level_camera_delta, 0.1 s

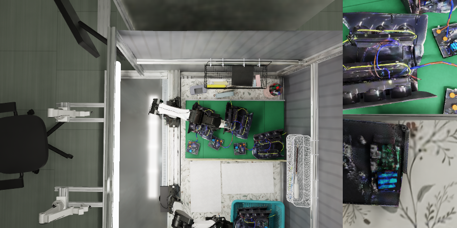R 236 1904 -691, -6 93 -36, -100 -6 1, 56. L 278 1703 -16, 70 69 -16, -24 1 -97, 24. Camera 1993, -2 100 3, 100 2 0

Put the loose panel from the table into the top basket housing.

R508484488493504493501 L500511495500502504500
